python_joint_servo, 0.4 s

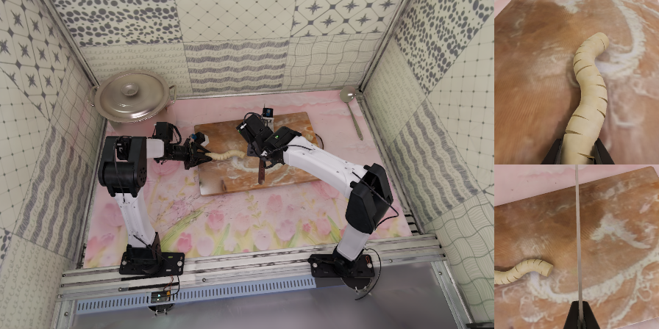R joints 48 99 87 -48 29 45, 344 -44 181, 63 -1 -78, -7 -100 -4, 3. L joints -1 116 60 -11 57 62, 389 155 34, 21 -85 -48, -97 -25 1, 25. Camera -185 20 944, 51 -1 -86, 1 -100 2
right.servo_j([0.833, 1.736, 1.519, -0.845, 0.506, 0.780])
right.gripper.move(0.003)
left.servo_j([-0.017, 2.018, 1.054, -0.186, 0.993, 1.076])
left.gripper.move(0.025)

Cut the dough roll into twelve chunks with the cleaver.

right.servo_j([0.928, 2.051, 1.928, -1.150, 0.652, 1.072])
right.gripper.move(0.000)
